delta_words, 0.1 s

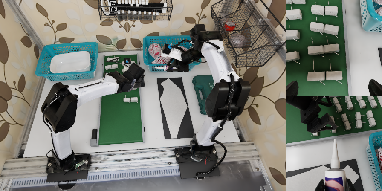R 121 606 528, -65 75 13, 12 -7 99, 26. L -68 725 543, 1 73 69, 100 -7 6, 94. Camera 851, 0 85 52, 100 0 0

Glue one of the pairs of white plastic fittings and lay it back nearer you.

R left 11 up 3 near 20 tipnear 4 ccw 6 tipleft 2 close 26 L down 25 away 15 tipaway 1 tipright 1
